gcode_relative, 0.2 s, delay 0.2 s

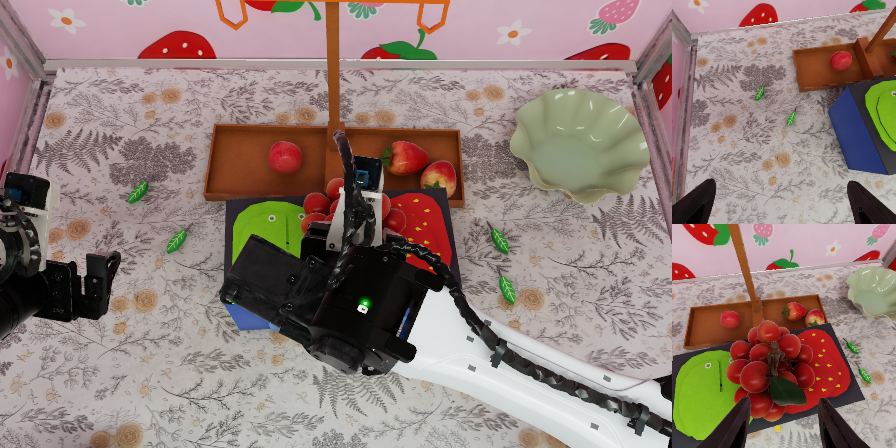R 266 -27 291, 76 -15 -63, -18 -98 2, 51. L 253 305 263, 70 -11 -71, -17 -99 -1, 96. Camera 5 -6 867, 43 1 -90, 0 -100 -1

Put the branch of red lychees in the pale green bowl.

T1 G91 G1 X-0.2 Y1.2 Z-0.4 A-0.3 B0.0 C0.2 S50.1
